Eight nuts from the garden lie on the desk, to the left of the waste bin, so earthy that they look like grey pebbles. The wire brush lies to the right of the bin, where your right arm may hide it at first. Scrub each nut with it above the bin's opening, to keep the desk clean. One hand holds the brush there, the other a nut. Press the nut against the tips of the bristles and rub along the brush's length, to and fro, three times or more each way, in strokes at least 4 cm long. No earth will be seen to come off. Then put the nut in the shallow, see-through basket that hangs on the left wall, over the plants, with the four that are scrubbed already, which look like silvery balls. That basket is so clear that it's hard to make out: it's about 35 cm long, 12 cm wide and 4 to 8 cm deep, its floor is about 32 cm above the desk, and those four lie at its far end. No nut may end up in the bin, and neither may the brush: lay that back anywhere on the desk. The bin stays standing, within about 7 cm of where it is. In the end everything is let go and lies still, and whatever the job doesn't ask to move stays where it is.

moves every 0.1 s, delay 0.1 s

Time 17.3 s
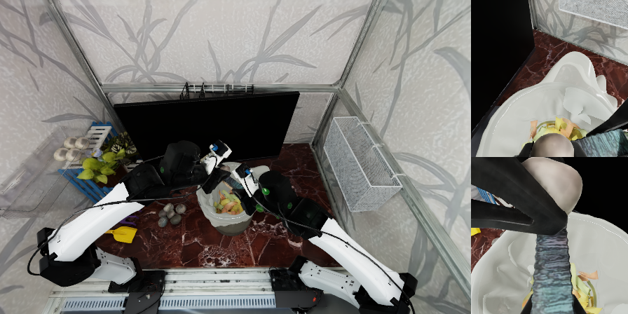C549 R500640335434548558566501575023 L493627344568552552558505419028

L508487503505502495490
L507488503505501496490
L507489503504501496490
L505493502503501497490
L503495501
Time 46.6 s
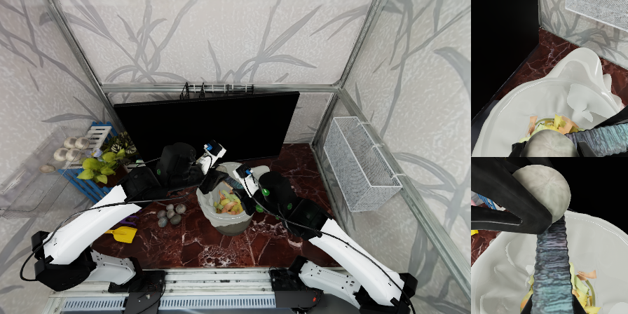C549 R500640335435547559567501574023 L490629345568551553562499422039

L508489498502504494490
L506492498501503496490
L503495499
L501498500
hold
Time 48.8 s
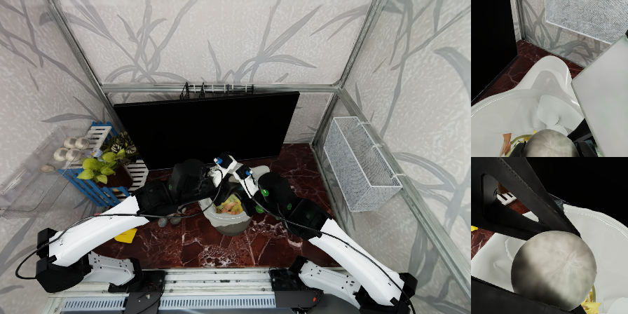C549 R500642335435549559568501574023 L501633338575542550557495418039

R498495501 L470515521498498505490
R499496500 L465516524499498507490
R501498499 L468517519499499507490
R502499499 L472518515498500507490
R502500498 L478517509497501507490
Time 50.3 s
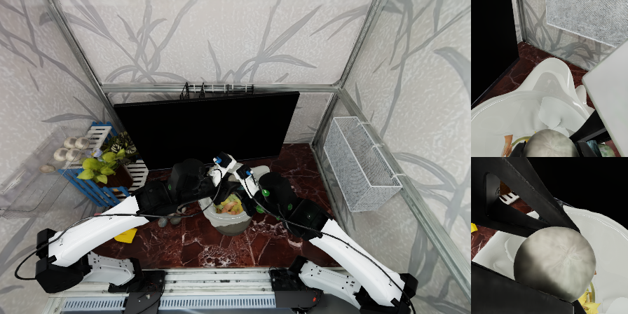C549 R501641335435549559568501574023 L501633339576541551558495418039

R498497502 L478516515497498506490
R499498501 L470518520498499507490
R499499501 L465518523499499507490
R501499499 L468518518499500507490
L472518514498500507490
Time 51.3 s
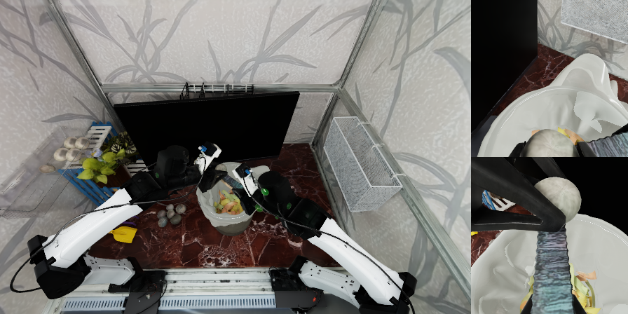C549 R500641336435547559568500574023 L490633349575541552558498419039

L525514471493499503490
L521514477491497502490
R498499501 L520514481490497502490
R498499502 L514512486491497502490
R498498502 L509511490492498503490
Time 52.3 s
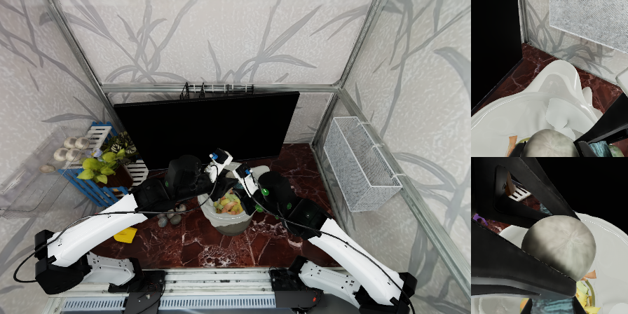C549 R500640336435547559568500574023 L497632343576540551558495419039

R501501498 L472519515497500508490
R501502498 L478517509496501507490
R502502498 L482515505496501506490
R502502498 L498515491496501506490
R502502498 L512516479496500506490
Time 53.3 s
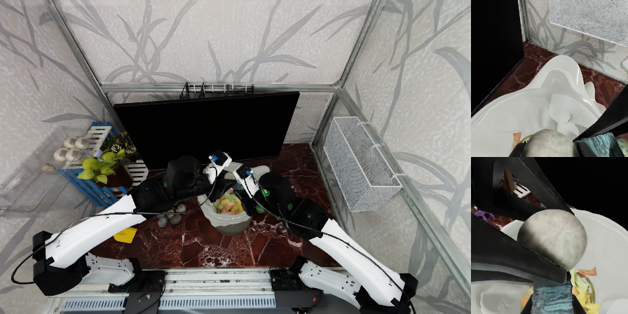C549 R501641335435549559567501574023 L499633340575541551557497418039

R498498502 L510510490492498502490
R498498503 L493513503495498504490
R498498502 L479516514497498506490
R499499501 L471517520498499507490
L465519523499499508490
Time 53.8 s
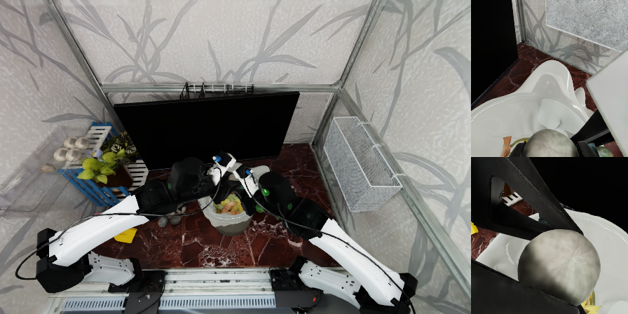C549 R500640335435547559567501574023 L500632341576541551558494418039

L467519519498500508490
R502503499 L471520514497501508490
R502503499 L478517509496501507490
R502504498 L482515505496501506490
R502503498 L490500500496501506490
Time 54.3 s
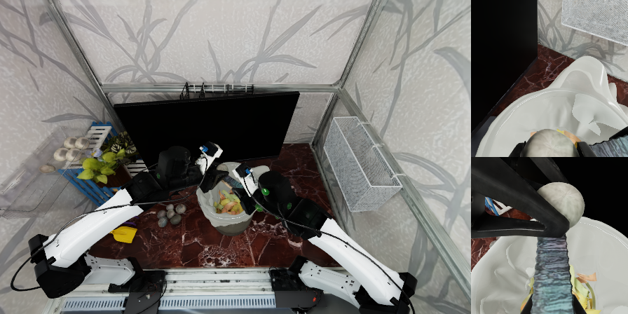C549 R500640336434546559567501574023 L490633350575541552558497419039

R501503498 L495485497496500506490
R501503499 L492470492496499505490
R501505499 L488462488497499504490
R500506500 L486479488497499504490
R500506500 L490497491496499505490
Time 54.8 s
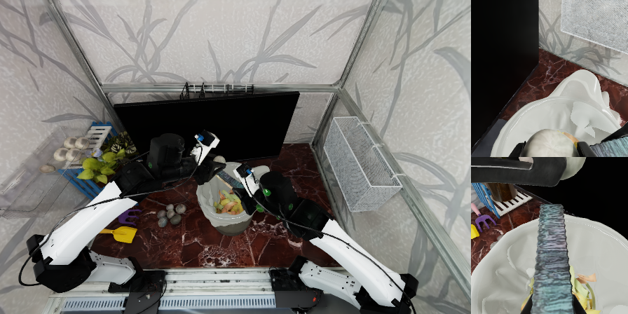C549 R500639335434545560567501574023 L488618348575540552558497419039

R500506500 L494514495495499506490
R500506500 L495514497495499505490
R500506500 L497510498497499504490
R500505500 L497508498497499503490
R501504500 L498506499498499503490
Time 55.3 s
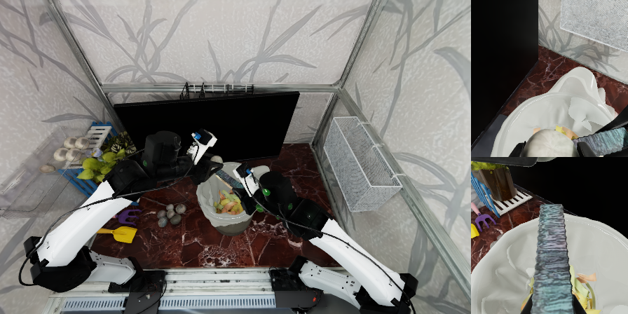C549 R500639335434546559567501574023 L486620347574544551558497419039

R501503499 L499504500
R500501499
R500500500
L500496500
L500496500
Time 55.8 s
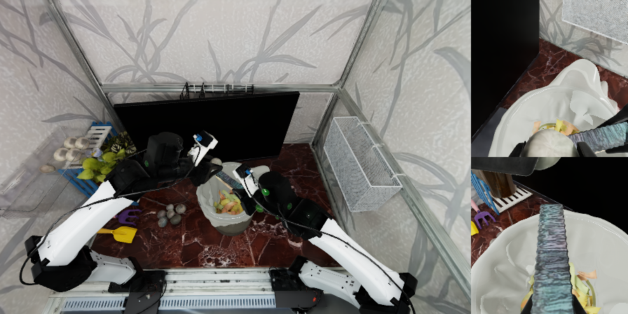C549 R500640335435547559567501574023 L486622347572548551559497419039

L501496500
L501497500
L501498500
hold
hold
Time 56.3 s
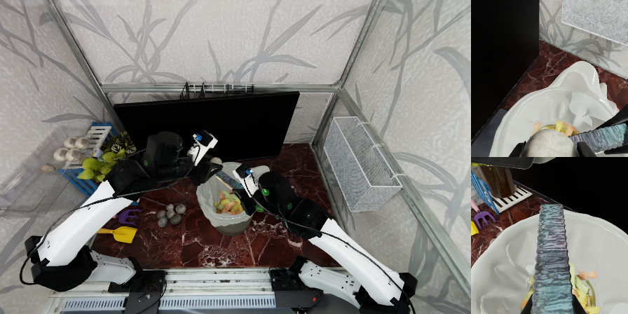C549 R500640335435547559567501574023 L486621347572547551559497419039

hold
L479502501499490501490
L458504502498480503490
L430503497497469504490
L409501493497462504490
R500499500501500501490 L401501490496459503490
R499497500502500502490 L398504491495457504490
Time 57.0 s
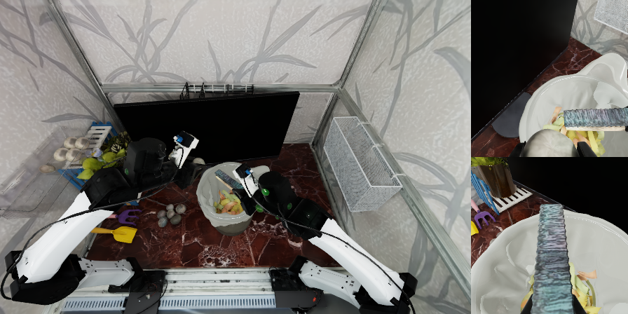C549 R500640335435547559567501574023 L468619345556548568577499437039

R499497500503500503490 L401510493494457504490
R499496501504500504490 L404513493493458505490
R500497501504500504490 L405510494493458504490
R500499501504500504490 L406506492494459503490
R499500500504500504490 L407503492495459501490
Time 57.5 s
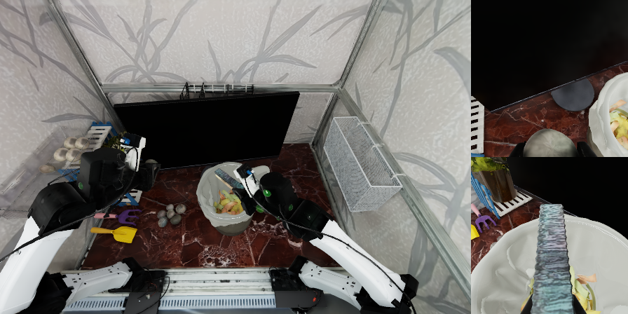C549 R500639335433544560567501574023 L429618343510552585599500489039

R499500500503500504490 L409503491496460500490
R500500500503500503490 L410503492496460500490
R500501500502500503490 L412503493496460500490
R500502500 L414503494497459499490
R500502500 L416504495497460498490
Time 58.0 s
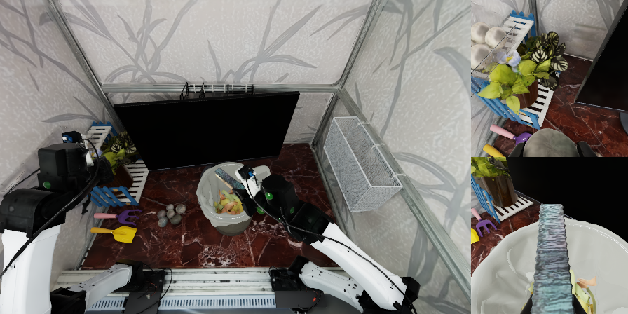C549 R500640335432541561567501574023 L390616341461552576588499547039

L416508498496460497490
L415507499497459497490
R499502500 L416507499499459497490
L416507499501459498490
L425510498503465499490
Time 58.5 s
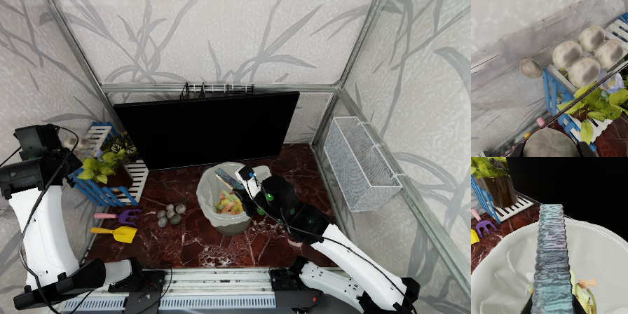C549 R500640335432540561567501574023 L355621342431561539551502586039

L433512500504470500490
L453520501503481500490
L467525503503490501490
L480526503502495500490
L486524504501496500490
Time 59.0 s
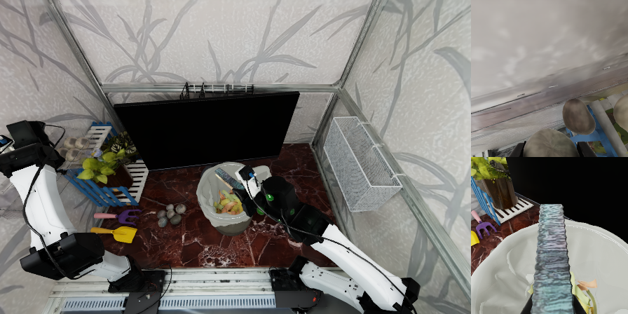C549 R500640335432539562567501574023 L337631344425563522530502595039

L492510502502498501490
L495505500
L497503497501498500514
L498502496500498500511
L498502495500498500510
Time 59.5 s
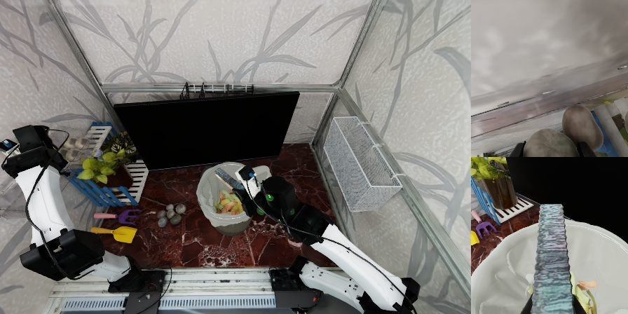C549 R500640335432539562567501574023 L335634345425563522529502596050

L498502495
L498502495
L499502495
L499502496
L500502496
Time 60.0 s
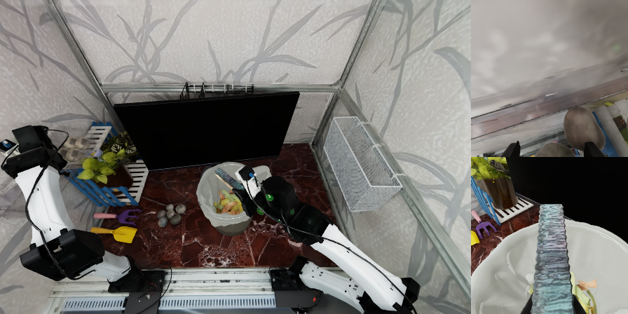C549 R500640335432539562567501574023 L335634345425562521529502596050

L500502496
L500502497
L500501498
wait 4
L506494495498499499500
L512487491496499498500
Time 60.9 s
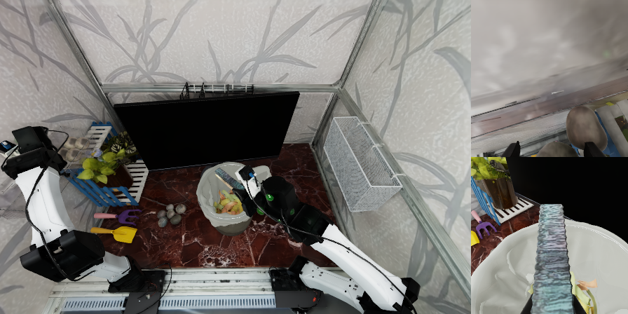C549 R500640335432539562567501574023 L335635344425562521528502596050

L529474491496506498500
L542466494498512498500
L565480495497526494500
L582495491496536491500
L591512487494543489500
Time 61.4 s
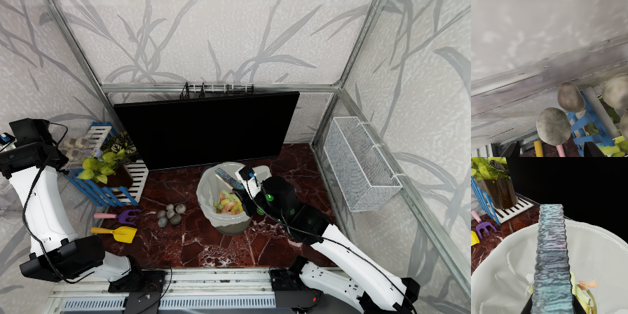C549 R500640335432539562567501574023 L347625342428564528538502592050

L593523488493547488500
L586539494491548489500
L581549500489548490500
L574559504489548491500
L568561505490547493500
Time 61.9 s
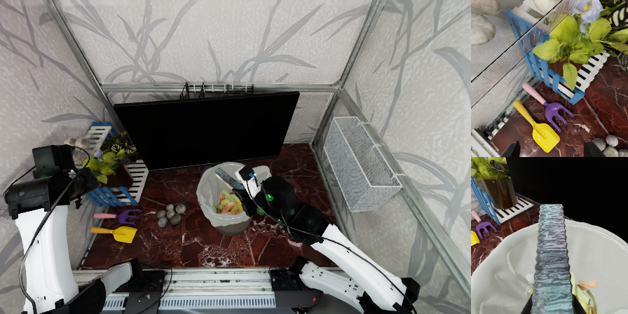C549 R500640335432539562567501574023 L379637335458575552580502560050

L559564507493544495500
L555563510495543496500
L549564512497540497500
L546564513498539497500
L544565514499536498500
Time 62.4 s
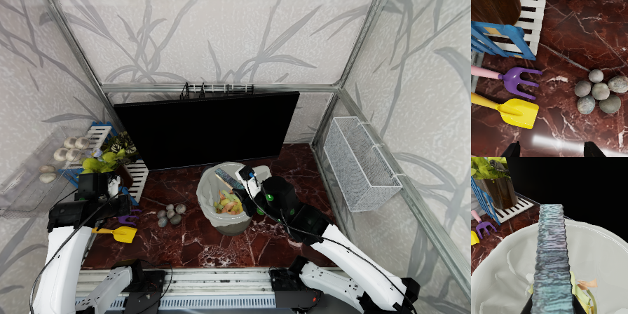C549 R500640335432539562567501574023 L399668332489586549599503517050

L542566514500534498500
L537561513501528498500
L532557512502523498500
L526544508502518497500
L522537505500514497500
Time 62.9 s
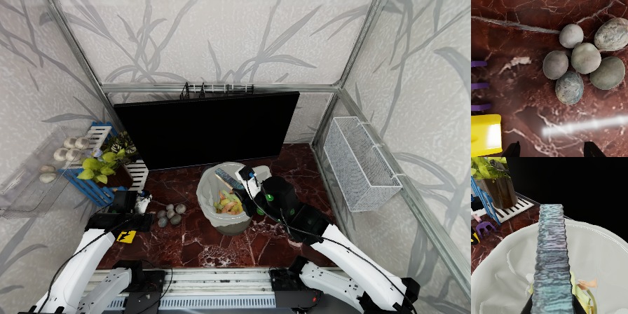C549 R500640335432539562567501574023 L410699330503592540599503484050

L516518506502510496500
L514506508503508496500
L511497508504506496500
L511495507504506496500
L511496505503506496500
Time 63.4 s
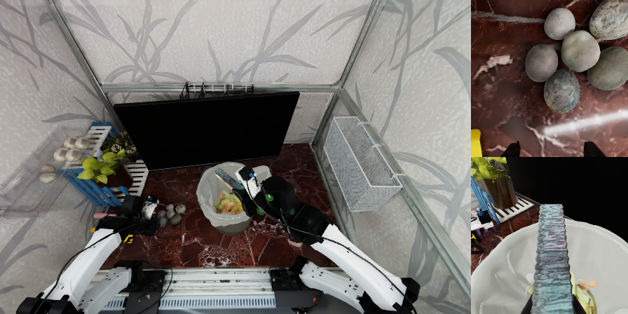C549 R500640335432539562567501574023 L412706330505592538598503479050

L511497504502506496500
L509497503502505497500
L506498502501503498500
L503499501
hold
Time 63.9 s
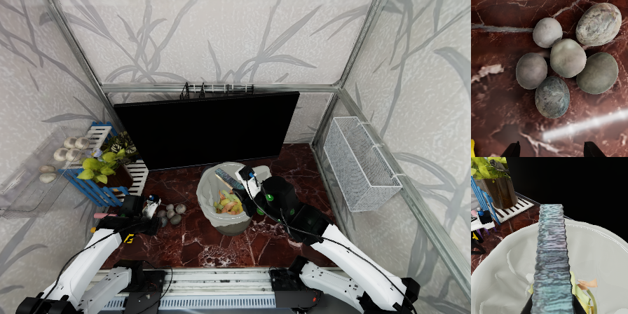C549 R500640335432539562567501574023 L414706331510591539597500474050

hold
hold
hold
L501508507499500501500
L502516514
L503529516498499502500
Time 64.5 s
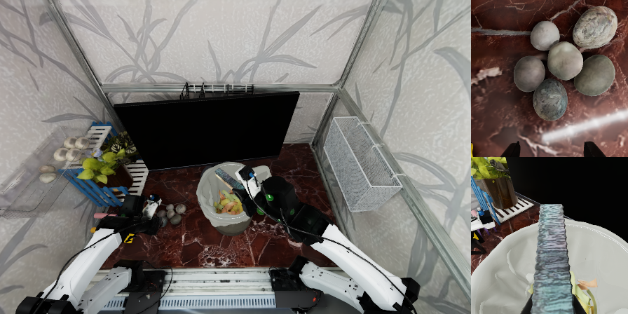C549 R500640335432539562567501574023 L415707333511591540596500473050

L501539514497499502500
L500535509
L498525509501497501500
L498513510503497501500
L498509509502497501500
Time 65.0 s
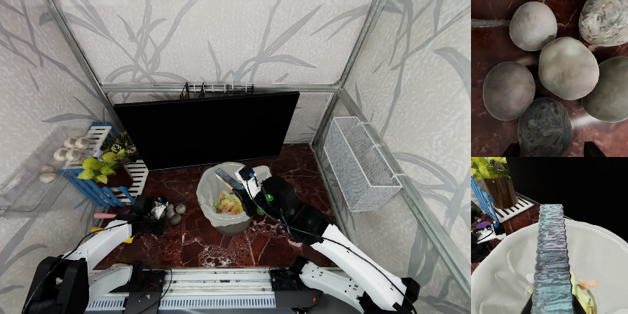C549 R500640335432539562567501574023 L417720335511594533596499471050

L498505508501497501500
L499505508500497501500
L498504505499497501500
L498501504500497501500
L497499504501497501500
